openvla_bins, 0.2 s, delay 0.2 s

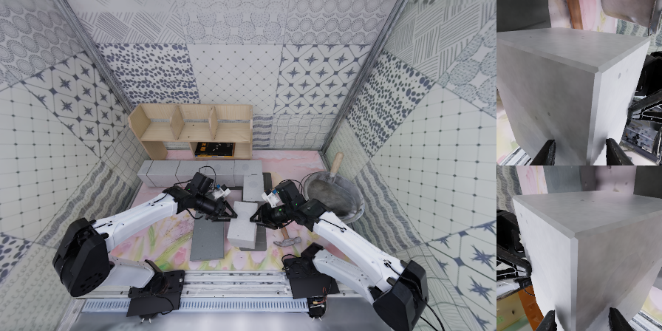R 30 219 636, -78 40 48, 63 53 57, 38. L -67 208 651, 81 49 32, 56 -48 -68, 37. Camera 804, 0 -63 -78

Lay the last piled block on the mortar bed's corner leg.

137 131 138 124 128 132 103 138 133 134 129 128 128 90
